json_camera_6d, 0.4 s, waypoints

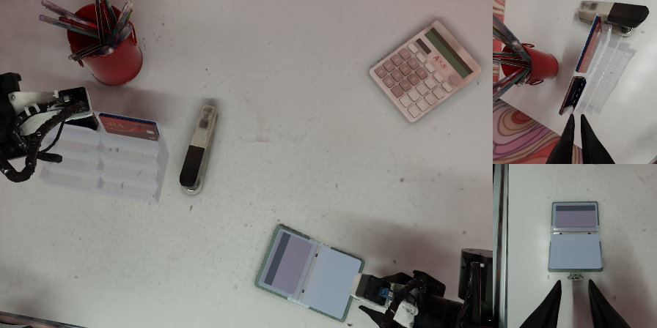R 188 199 744, -58 -4 81, 38 -89 23, 38. L -280 -60 693, 23 -7 97, 21 98 2, 8. Camera 817, -1 -24 -97
{"right": {"position": [0.188, 0.199, 0.744], "rotation": [-0.720, -0.446, -0.532, 0.384, -0.894, 0.229], "gripper": 0.038}, "left": {"position": [-0.280, -0.060, 0.693], "rotation": [0.950, -0.200, -0.238, 0.211, 0.977, 0.019], "gripper": 0.008}}

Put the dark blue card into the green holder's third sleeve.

{"right": {"position": [0.188, 0.199, 0.744], "rotation": [-0.720, -0.446, -0.532, 0.384, -0.894, 0.229], "gripper": 0.038}, "left": {"position": [-0.277, -0.068, 0.700], "rotation": [0.985, 0.168, -0.048, -0.173, 0.977, -0.125], "gripper": 0.015}}
